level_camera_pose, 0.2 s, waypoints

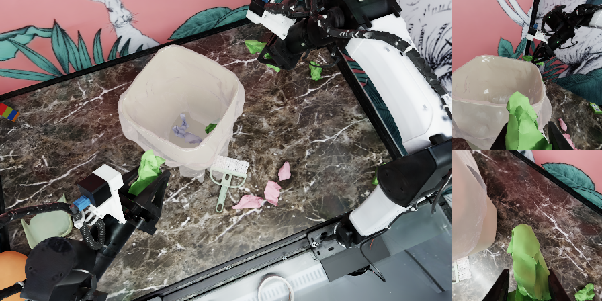R 95 510 386, -51 81 29, 51 1 86, 37. L -124 449 90, 51 12 85, 85 -20 -48, 35. Camera 750, 0 96 28, 100 0 0
R524627347449581529551501586037 L469612273551512585585480452035

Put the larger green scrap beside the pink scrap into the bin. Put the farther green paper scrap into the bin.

R521617342452580535556497583031 L476604283542529586590474465029
